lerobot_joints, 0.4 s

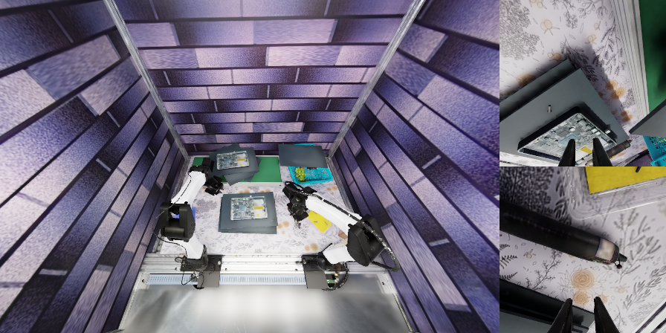R joints 32 85 59 -64 5 96, 211 -189 94, 3 -7 -100, -90 -43 0, 21. L joints -4 99 82 -65 18 -67, 343 229 144, 13 -31 -94, 86 -44 26, 17. Camera -99 47 920, 63 1 -78, 0 -100 -2
{"right_j1.pos": 32.4, "right_j2.pos": 85.1, "right_j3.pos": 58.6, "right_j4.pos": -64.4, "right_j5.pos": 4.5, "right_j6.pos": 96.1, "right_grip.pos": 22, "left_j1.pos": -4.3, "left_j2.pos": 98.6, "left_j3.pos": 81.5, "left_j4.pos": -64.5, "left_j5.pos": 18.2, "left_j6.pos": -67.2, "left_grip.pos": 17}

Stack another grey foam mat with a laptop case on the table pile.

{"right_j1.pos": 15.4, "right_j2.pos": 78.4, "right_j3.pos": 53.6, "right_j4.pos": -65.2, "right_j5.pos": 1.3, "right_j6.pos": 82.5, "right_grip.pos": 23, "left_j1.pos": 2.9, "left_j2.pos": 94.1, "left_j3.pos": 79.6, "left_j4.pos": -53.1, "left_j5.pos": 30.0, "left_j6.pos": -66.6, "left_grip.pos": 24}
